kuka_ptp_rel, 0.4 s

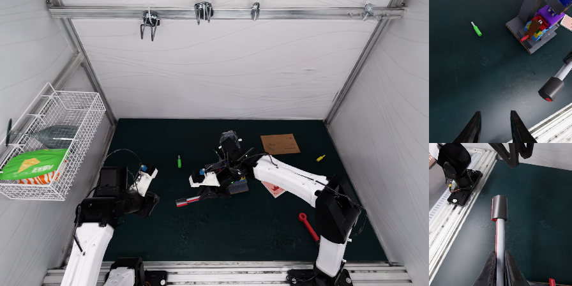R joints 45 108 88 -43 -44 -52, 232 90 171, -25 73 -64, 95 31 -3, 11. L joints 0 48 51 -60 18 20, 215 253 194, 52 -31 -80, -44 -90 7, 38. Camera -121 56 877, 64 -1 -77, -1 -100 1

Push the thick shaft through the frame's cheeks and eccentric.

R: PTP_REL {A1 -3.54, A2 -3.67, A3 -1.18, A4 -6.45, A5 -3.61, A6 6.69}
R: GRIP(0.0)
L: PTP_REL {A1 3.87, A2 -3.66, A3 -4.53, A4 6.20, A5 7.83, A6 10.26}
L: GRIP(43.4)
